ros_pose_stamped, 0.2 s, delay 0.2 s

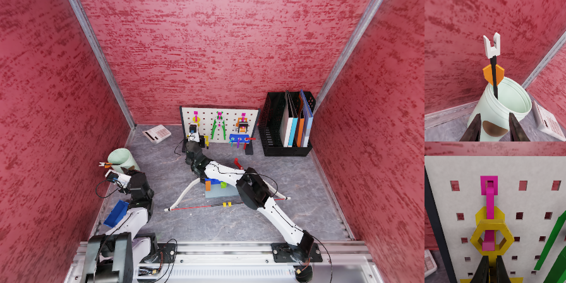R 518 131 206, 100 -7 6, -7 -100 2, 8. L 284 454 182, 62 78 -8, 73 -53 43, 33. Camera -111 64 879, 63 -2 -77, -1 -100 2
right_pose: {position: {x: 0.5185, y: 0.1307, z: 0.2063}, orientation: {x: 0.687, y: -0.018, z: 0.726, w: 0.030}}
right_gripper: {position: 0.0077}
left_pose: {position: {x: 0.2837, y: 0.4539, z: 0.1816}, orientation: {x: -0.573, y: -0.459, z: -0.661, w: 0.151}}
left_gripper: {position: 0.0333}

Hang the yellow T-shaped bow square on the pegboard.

right_pose: {position: {x: 0.5204, y: 0.1307, z: 0.2036}, orientation: {x: 0.689, y: -0.008, z: 0.724, w: 0.036}}
right_gripper: {position: 0.0000}
left_pose: {position: {x: 0.2837, y: 0.4540, z: 0.1817}, orientation: {x: -0.572, y: -0.459, z: -0.662, w: 0.151}}
left_gripper: {position: 0.0326}
